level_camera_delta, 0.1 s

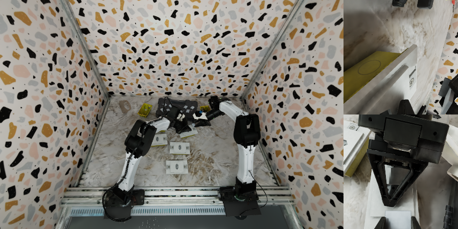R 182 786 527, -76 63 -17, -26 -4 97, 26. L 149 820 507, 81 59 5, 58 -80 11, 0. Camera 882, 2 79 61, 100 -3 0

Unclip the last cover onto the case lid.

R500493516501508499494 L487524487497499504500
